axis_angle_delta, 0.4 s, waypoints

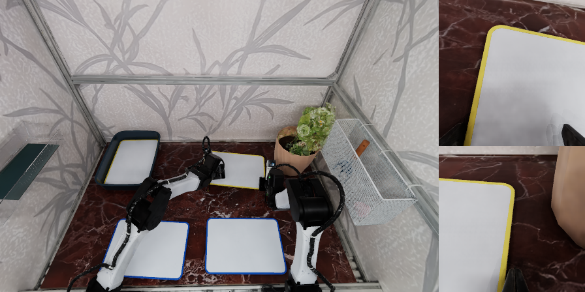R 499 -300 13, 86 -5 -50, -4 -100 3, 0. L 537 -35 22, 73 -17 -66, -5 -98 19, 84. Camera -121 -34 888, 69 -3 -73, -2 -100 2

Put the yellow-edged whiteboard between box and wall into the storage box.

right position: -0.2 1.9 -1.0; rotation: 0.28 0.56 0.78 4.4
left position: -1.1 -1.1 3.4; rotation: -0.89 0.33 -0.31 6.6; gripper: 8.5
